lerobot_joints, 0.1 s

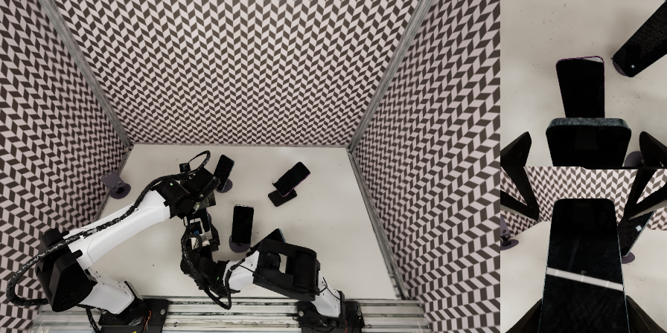R joints 78 120 58 45 61 15, 240 123 123, 95 27 -15, 28 -96 -2, 71. L joints -43 87 74 -55 -32 -52, 313 144 191, 58 19 -80, 28 -96 -3, 98. Camera -96 -47 869, 63 0 -78, 1 -100 1
{"right_j1.pos": 78.1, "right_j2.pos": 119.6, "right_j3.pos": 58.1, "right_j4.pos": 45.2, "right_j5.pos": 60.7, "right_j6.pos": 15.3, "right_grip.pos": 72, "left_j1.pos": -42.5, "left_j2.pos": 87.2, "left_j3.pos": 74.1, "left_j4.pos": -55.4, "left_j5.pos": -32.2, "left_j6.pos": -51.6, "left_grip.pos": 100}

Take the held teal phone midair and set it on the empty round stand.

{"right_j1.pos": 78.1, "right_j2.pos": 119.6, "right_j3.pos": 58.1, "right_j4.pos": 45.2, "right_j5.pos": 60.7, "right_j6.pos": 15.3, "right_grip.pos": 61, "left_j1.pos": -42.2, "left_j2.pos": 87.9, "left_j3.pos": 73.7, "left_j4.pos": -54.1, "left_j5.pos": -30.9, "left_j6.pos": -50.6, "left_grip.pos": 99}
